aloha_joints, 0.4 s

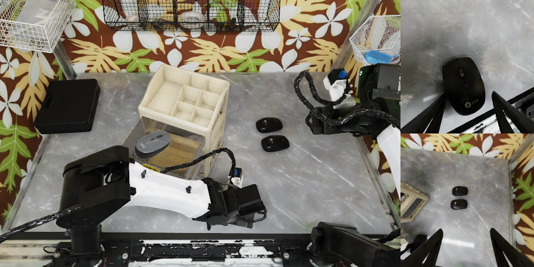R joints -8 61 67 -57 -10 -13, 283 -308 241, 62 9 -78, 14 -99 0, 78. L joints -80 107 63 -23 -16 -62, 119 -88 23, 33 -32 -89, -29 -93 22, 79. Camera -149 17 761, 60 0 -80, 0 -100 0
[-1.391, 1.868, 1.100, -0.397, -0.274, -1.074, 0.83, -0.144, 1.072, 1.162, -0.996, -0.177, -0.219, 0.81]

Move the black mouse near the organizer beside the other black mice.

[-1.390, 1.874, 1.109, -0.385, -0.309, -1.077, 0.85, -0.144, 1.072, 1.162, -0.996, -0.177, -0.219, 0.82]
